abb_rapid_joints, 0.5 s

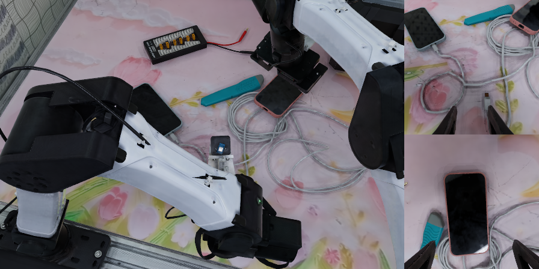R joints 36 139 130 -73 15 62, 430 -41 85, 24 -13 -96, -47 -88 1, 87. L joints -81 110 62 -53 -51 -103, 174 44 56, 73 24 -64, 31 -95 -1, 36. Camera -126 -15 720, 50 15 -85, 26 -96 -1
T_ROB_R: MoveAbsJ [35.7,139.0,129.8,-73.0,15.4,62.3], vmax, fine, tool0;
T_ROB_R: g_MoveTo 87.3;
T_ROB_L: MoveAbsJ [-81.0,109.9,61.6,-52.7,-51.5,-103.4], vmax, fine, tool0;
T_ROB_L: g_MoveTo 35.7;

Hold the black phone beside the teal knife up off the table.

T_ROB_R: g_MoveTo 87.1;
T_ROB_L: MoveAbsJ [-86.0,117.6,67.0,-57.7,-58.0,-111.3], vmax, fine, tool0;
T_ROB_L: g_MoveTo 34.3;
